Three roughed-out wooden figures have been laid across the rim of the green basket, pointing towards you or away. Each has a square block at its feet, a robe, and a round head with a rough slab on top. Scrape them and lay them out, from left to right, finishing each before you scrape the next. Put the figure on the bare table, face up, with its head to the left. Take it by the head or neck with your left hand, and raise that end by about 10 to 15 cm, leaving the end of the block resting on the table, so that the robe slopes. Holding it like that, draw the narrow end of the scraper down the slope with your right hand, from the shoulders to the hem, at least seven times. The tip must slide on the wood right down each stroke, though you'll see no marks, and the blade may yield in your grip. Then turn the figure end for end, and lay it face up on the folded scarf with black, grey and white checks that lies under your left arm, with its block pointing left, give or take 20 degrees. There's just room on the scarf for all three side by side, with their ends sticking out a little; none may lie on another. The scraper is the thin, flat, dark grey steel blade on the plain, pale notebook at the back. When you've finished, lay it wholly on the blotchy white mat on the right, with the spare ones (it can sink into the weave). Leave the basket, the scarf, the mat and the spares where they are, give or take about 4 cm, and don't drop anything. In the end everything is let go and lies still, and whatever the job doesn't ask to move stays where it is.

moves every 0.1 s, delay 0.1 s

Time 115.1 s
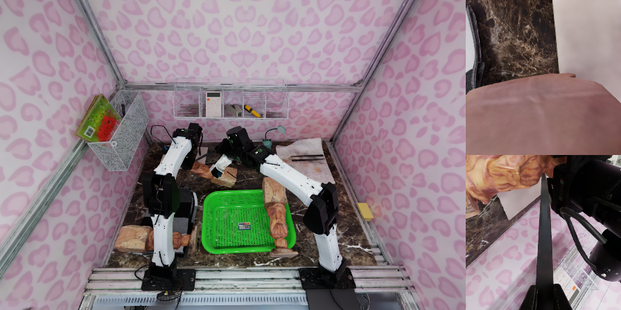C549 R481656393440552561436423502015 L440689398470593522516482597053

R528516497495503496490
R536520494494504495490
R543522493492505493490
R542524492492505493490
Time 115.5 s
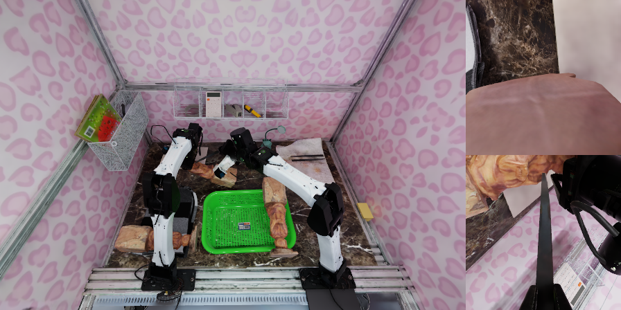C549 R486658394442553562436423505015 L440689398470593522516482597053

R539526492492504492490
R535525491492504493490
R532525491492503493490
R530507487495502495490
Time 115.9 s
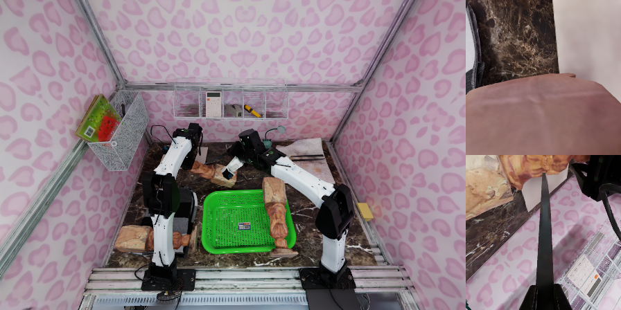C549 R495661393446556562434425511015 L440689398470593522516482597053

R529489483498502498490
R507476485502499501490
R485463491506496504490
R469467499507495505490
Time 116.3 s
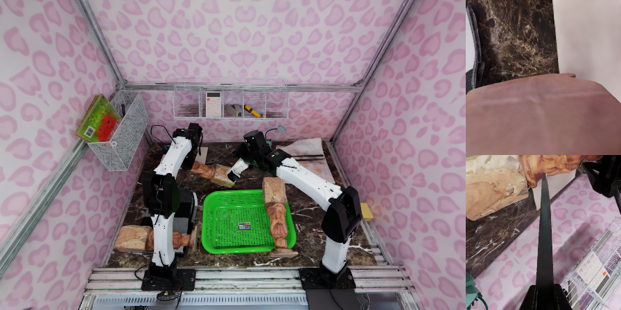C549 R499660391448558562433427513015 L440689398470593522516482597053

R458477502506493504490
R459497504503494502490
R466518507499495498490
R473526508498497497490
